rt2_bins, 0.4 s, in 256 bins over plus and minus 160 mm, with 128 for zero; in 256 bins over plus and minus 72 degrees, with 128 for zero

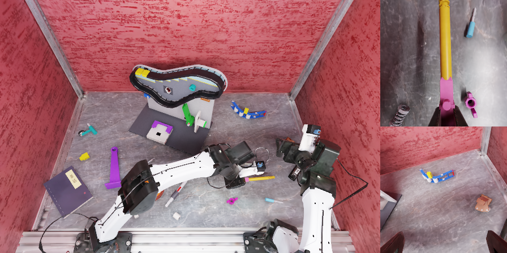R 301 -375 231, 87 3 -49, -9 -97 -21, 91. L 204 -193 121, 6 -47 -88, -99 -10 -1, 14. Camera -132 21 962, 57 -3 -82, -1 -100 3

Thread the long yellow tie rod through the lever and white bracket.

0 128 128 128 128 128 128 0 172 142 123 115 118 125 255
